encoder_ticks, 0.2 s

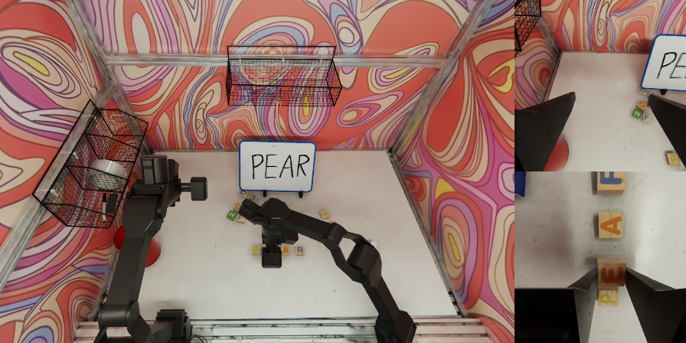R joints 53 130 106 -69 2 144, 265 32 40, 0 -6 -100, -100 2 -1, 26. L joints 1 71 75 -45 1 0, 358 308 287, 75 0 -66, 0 -100 1, 86. Camera -87 81 912, 62 0 -79, 0 -100 0
2648,3525,3254,1267,2074,3683,26,2056,2861,2904,1537,2058,2047,86

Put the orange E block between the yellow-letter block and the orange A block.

2648,3533,3245,1285,2074,3683,16,2056,2861,2904,1537,2058,2047,86
